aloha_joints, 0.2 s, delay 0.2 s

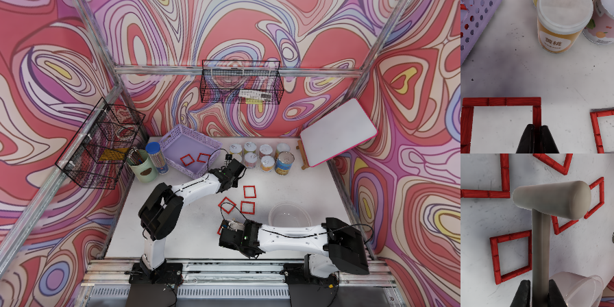R joints 77 91 56 -55 35 7, 153 -72 87, 57 -13 -82, 76 -31 57, 12. L joints -43 113 81 -28 -23 -32, 393 26 92, 60 -3 -80, -7 -100 -2, 7. Camera -101 17 896, 63 0 -78, 0 -100 1
[-0.757, 1.968, 1.418, -0.496, -0.396, -0.557, 0.07, 1.350, 1.582, 0.982, -0.969, 0.615, 0.120, 0.13]

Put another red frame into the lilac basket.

[-0.629, 1.931, 1.564, -0.621, -0.311, -0.425, 0.00, 1.350, 1.582, 0.982, -0.969, 0.615, 0.120, 0.00]
